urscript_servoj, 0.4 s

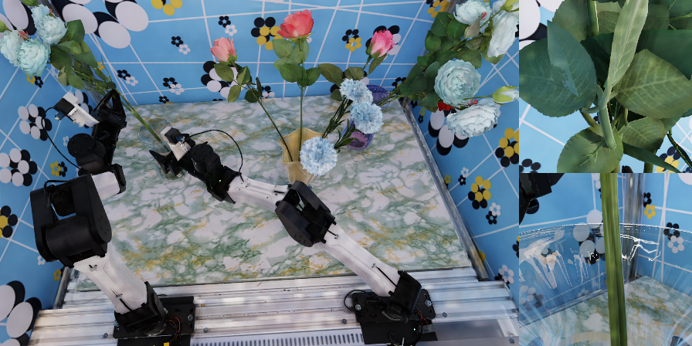R joints 53 161 133 31 -1 0, 454 300 153, 59 80 5, 80 -60 0, 72. L joints 18 109 57 74 25 -50, 512 394 301, 93 -15 35, -34 -72 61, 18. Camera -88 29 827, 53 -1 -85, -5 -100 -2
servoj([0.9330, 2.8113, 2.3238, 0.5387, -0.0093, 0.0029]) # right
rq_move(56) # right
servoj([0.3055, 1.8955, 1.0033, 1.2916, 0.4324, -0.8774]) # left
rq_move(206) # left

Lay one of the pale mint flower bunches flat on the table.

rq_move(91) # right
servoj([0.3071, 1.8943, 1.0031, 1.2884, 0.4393, -0.8763]) # left
rq_move(255) # left
